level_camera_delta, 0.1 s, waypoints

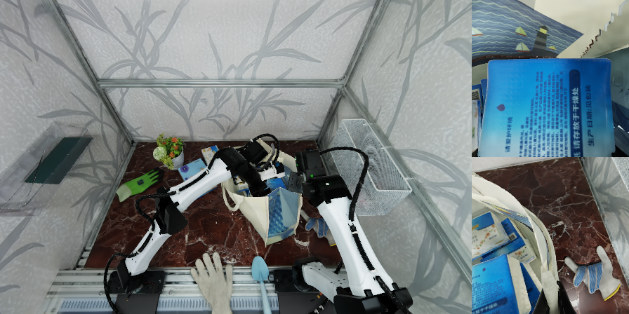R 238 608 398, 16 78 60, 97 -3 -23, 8. L 124 679 397, 60 79 -11, 14 -25 -96, 77. Camera 881, 0 76 65, 100 0 0

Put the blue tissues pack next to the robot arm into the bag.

R500500500501500501493 L514536490499506499493
